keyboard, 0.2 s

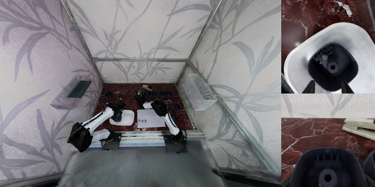R 2 821 642, -3 31 95, 100 -1 4, 84. L -230 763 319, -25 95 18, 60 0 80, 38. Camera 867, 2 78 63, 100 -2 0

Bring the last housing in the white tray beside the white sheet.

R> x5 L> r1
